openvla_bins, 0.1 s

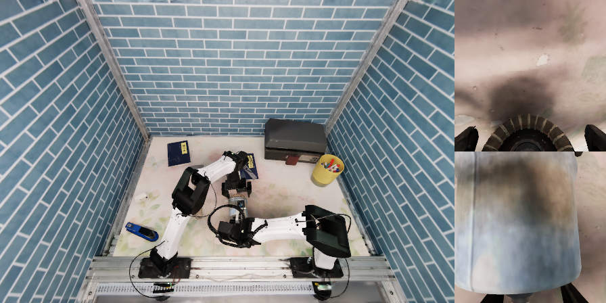R 60 325 849, 0 8 100, 100 -3 0, 52. L 57 220 928, 22 79 57, 97 -14 -19, 94. Camera 897, 1 -64 -77

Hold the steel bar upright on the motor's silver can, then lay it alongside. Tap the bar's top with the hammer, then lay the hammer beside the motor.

134 117 120 123 126 123 140 119 120 120 134 126 128 255
